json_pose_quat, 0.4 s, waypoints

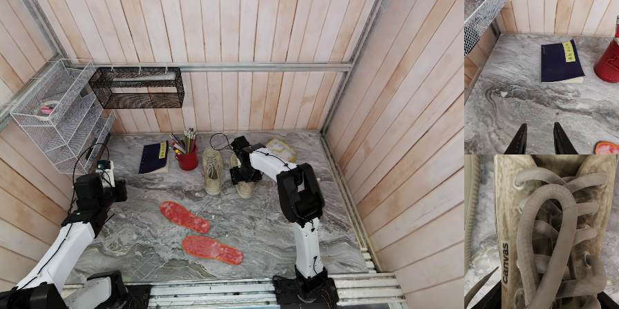R 415 -129 45, 22 5 -97, 19 -98 0, 76. L 341 342 159, 85 6 -52, 7 -100 0, 30. Camera -134 -55 869, 64 -3 -76, -3 -100 0
{"right": {"position": [0.415, -0.129, 0.045], "rotation": [0.013, -0.989, -0.095, -0.114], "gripper": 0.076}, "left": {"position": [0.341, 0.342, 0.159], "rotation": [0.016, -0.872, -0.032, -0.488], "gripper": 0.030}}

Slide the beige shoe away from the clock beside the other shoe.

{"right": {"position": [0.445, -0.116, 0.046], "rotation": [0.000, -0.989, -0.016, -0.146], "gripper": 0.050}}
